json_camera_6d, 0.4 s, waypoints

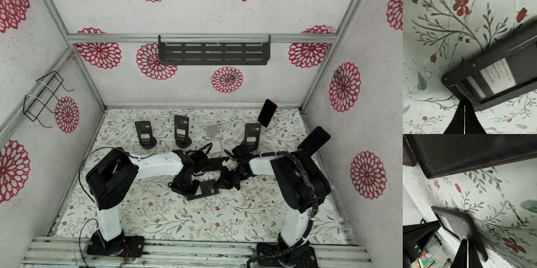R 66 222 908, -70 50 52, 71 58 40, 1. L -63 253 887, 1 67 75, 94 24 -23, 1. Camera 867, -2 -63 -78
{"right": {"position": [0.066, 0.222, 0.908], "rotation": [0.104, -0.642, 0.760, 0.709, 0.584, 0.396], "gripper": 0.001}, "left": {"position": [-0.063, 0.253, 0.887], "rotation": [0.336, -0.705, 0.625, 0.942, 0.245, -0.230], "gripper": 0.001}}

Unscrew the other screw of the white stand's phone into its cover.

{"right": {"position": [0.069, 0.225, 0.911], "rotation": [0.115, -0.643, 0.757, 0.725, 0.576, 0.379], "gripper": 0.001}, "left": {"position": [-0.059, 0.251, 0.886], "rotation": [-0.493, -0.642, 0.587, 0.869, -0.389, 0.305], "gripper": 0.000}}
